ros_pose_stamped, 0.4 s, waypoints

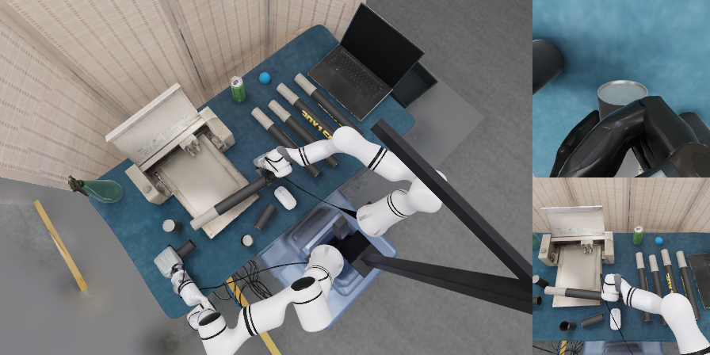R 368 53 91, -49 57 -66, 76 -9 -65, 48, tips -26 92 121, -37 132 138, -36 83 85, -46 84 66, -63 80 59. L 357 527 61, 0 -18 -98, 100 2 0, 47, tips 7 91 121, 21 130 144, 23 80 81, 36 84 68, 53 80 60. Camera 188 199 1258, 15 -13 -98, -65 -76 0
right_pose: {position: {x: 0.3679, y: 0.0532, z: 0.0908}, orientation: {x: -0.739, y: -0.532, z: 0.035, w: 0.412}}
right_gripper: {position: 0.0478}
right_thumb: {thumb_x: -0.0263, thumb_y: 0.0924, thumb_z: 0.1210}
right_index: {index_x: -0.0374, index_y: 0.1322, index_z: 0.1385}
right_middle: {middle_x: -0.0363, middle_y: 0.0834, middle_z: 0.0846}
right_ring: {ring_x: -0.0463, ring_y: 0.0843, ring_z: 0.0660}
right_little: {little_x: -0.0630, little_y: 0.0801, little_z: 0.0587}
left_pose: {position: {x: 0.3567, y: 0.5273, z: 0.0613}, orientation: {x: 0.696, y: 0.713, z: -0.062, w: 0.063}}
left_gripper: {position: 0.0470}
left_thumb: {thumb_x: 0.0069, thumb_y: 0.0907, thumb_z: 0.1213}
left_index: {index_x: 0.0212, index_y: 0.1302, index_z: 0.1437}
left_middle: {middle_x: 0.0227, middle_y: 0.0800, middle_z: 0.0810}
left_ring: {ring_x: 0.0357, ring_y: 0.0837, ring_z: 0.0676}
left_little: {little_x: 0.0529, little_y: 0.0802, little_z: 0.0604}

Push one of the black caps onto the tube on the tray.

right_pose: {position: {x: 0.3720, y: 0.0618, z: 0.0724}, orientation: {x: -0.697, y: -0.577, z: 0.074, w: 0.419}}
right_gripper: {position: 0.0237}
right_thumb: {thumb_x: -0.0263, thumb_y: 0.0923, thumb_z: 0.1211}
right_index: {index_x: -0.0374, index_y: 0.1319, index_z: 0.1384}
left_pose: {position: {x: 0.3567, y: 0.5275, z: 0.0616}, orientation: {x: 0.695, y: 0.714, z: -0.060, w: 0.063}}
left_gripper: {position: 0.0239}
left_thumb: {thumb_x: 0.0069, thumb_y: 0.0905, thumb_z: 0.1215}
left_index: {index_x: 0.0212, index_y: 0.1301, index_z: 0.1437}
